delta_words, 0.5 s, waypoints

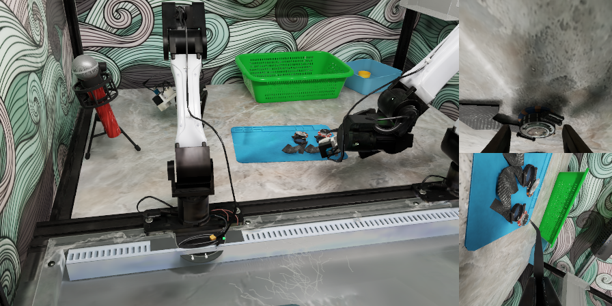R 306 463 904, -16 35 92, -35 -89 28, 8. L -86 532 1092, 20 98 -6, 21 1 98, 52. Camera 557, 1 51 86, 100 -2 0

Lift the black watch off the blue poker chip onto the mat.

R right 0 close 8 L down 3 away 1 tipaway 0 open 1
